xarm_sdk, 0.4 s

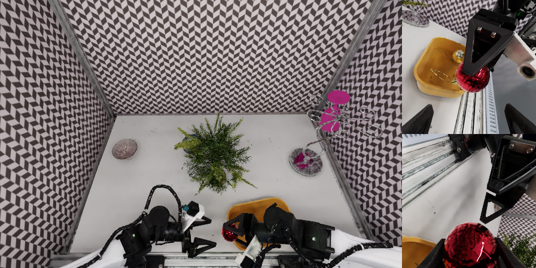R 82 -28 152, 16 85 -51, 33 44 84, 55. L 78 41 155, 3 -97 -25, -89 -14 43, 85. Camera -95 52 881, 62 2 -78, 0 -100 -2
right.set_servo_cartesian([81.6, -28.2, 151.6, 121.3, -11.9, 162.2])
right.set_gripper_position(497)
left.set_servo_cartesian([77.7, 40.6, 155.4, 120.0, -60.5, -24.9])
left.set_gripper_position(770)

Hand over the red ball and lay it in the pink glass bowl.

right.set_servo_cartesian([82.4, -28.4, 152.4, 121.3, -11.7, 162.1])
right.set_gripper_position(397)
left.set_servo_cartesian([78.6, 39.2, 166.9, 118.3, -62.6, -23.5])
left.set_gripper_position(771)
